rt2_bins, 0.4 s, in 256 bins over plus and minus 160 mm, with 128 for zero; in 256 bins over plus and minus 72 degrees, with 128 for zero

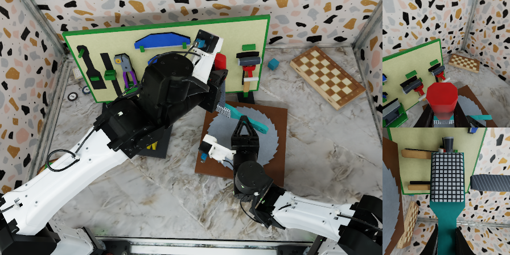R 318 -109 209, 100 -3 0, 1 10 100, 22. L 354 -40 377, 74 -57 -36, -59 -81 6, 24. Camera -13 -21 860, 44 7 -90, 3 -100 -6

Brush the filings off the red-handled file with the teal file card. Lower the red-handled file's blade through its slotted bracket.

0 136 123 120 131 128 130 255 123 137 141 131 134 125 255
